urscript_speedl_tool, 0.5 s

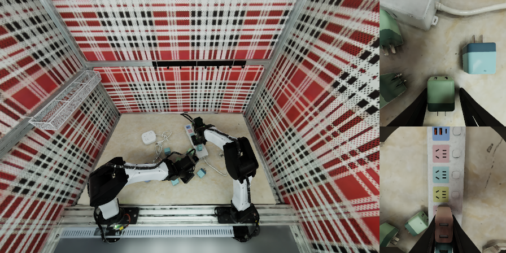R 51 734 471, -12 93 34, 94 0 34, 26. L -14 777 268, 32 91 28, 65 0 -76, 58. Camera 796, 0 77 64, 100 1 0

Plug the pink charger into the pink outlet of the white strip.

speedl(in_tool([0.016, 0.000, -0.015, 0.00, 0.06, 0.00]), a=5) # right
rq_move(255) # right
speedl(in_tool([-0.001, -0.001, 0.001, 0.00, 0.00, 0.00]), a=5) # left
rq_move(100) # left
